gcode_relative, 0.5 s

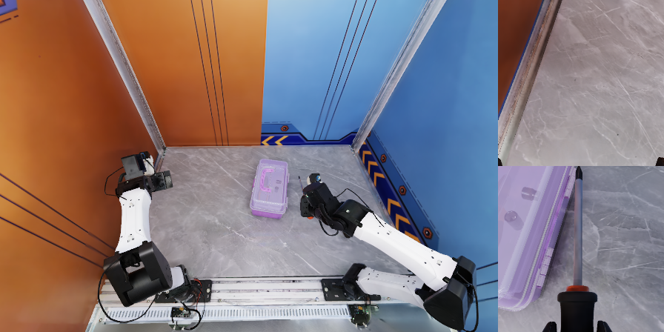R 264 -160 186, 68 7 -73, 5 -100 -5, 26. L 348 433 215, 65 16 -74, 25 -97 1, 92. Camera -142 63 873, 65 0 -76, -1 -100 -1

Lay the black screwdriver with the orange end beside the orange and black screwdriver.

T1 G91 G1 X1.2 Y-80.7 Z-43.9 A0.0 B-0.2 C-4.3 S0.0
T2 G91 G1 X0.0 Y0.0 Z0.0 A0.0 B0.0 C0.0 S93.4
